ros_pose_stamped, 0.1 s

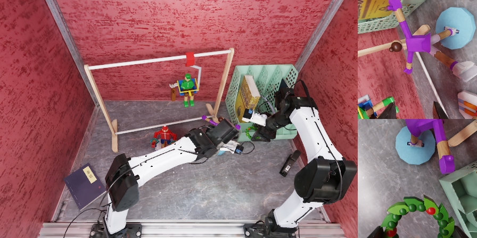R 356 -275 222, 22 31 -92, 92 -38 9, 66. L 324 -83 245, 71 -24 -66, -59 29 -75, 39. Camera -119 73 890, 63 -1 -77, 0 -100 2
right_pose: {position: {x: 0.3560, y: -0.2751, z: 0.2216}, orientation: {x: -0.810, y: -0.553, z: -0.181, w: 0.069}}
right_gripper: {position: 0.0661}
left_pose: {position: {x: 0.3244, y: -0.0834, z: 0.2455}, orientation: {x: -0.498, y: 0.762, z: -0.326, w: 0.255}}
left_gripper: {position: 0.0395}

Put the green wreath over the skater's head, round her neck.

right_pose: {position: {x: 0.3746, y: -0.2530, z: 0.2314}, orientation: {x: -0.814, y: -0.545, z: -0.186, w: 0.080}}
right_gripper: {position: 0.0258}
left_gripper: {position: 0.0399}
